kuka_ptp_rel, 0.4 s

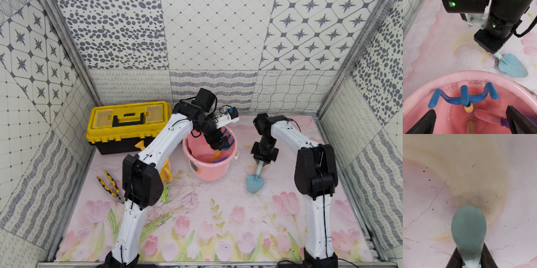R joints 12 130 108 -71 0 37, 419 -207 35, -6 -1 -100, -42 -90 3, 22. L joints -31 129 132 -63 24 35, 440 -29 194, 18 -59 -79, -95 -31 2, 87. Camera -108 56 889, 63 0 -78, 0 -100 0

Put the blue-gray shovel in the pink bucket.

R: PTP_REL {A1 -4.85, A2 -7.44, A3 6.36, A4 -0.97, A5 -17.89, A6 5.93}
R: GRIP(0.0)
L: PTP_REL {A1 -0.72, A2 -26.75, A3 -37.64, A4 38.08, A5 -3.59, A6 -19.90}
L: GRIP(57.6)
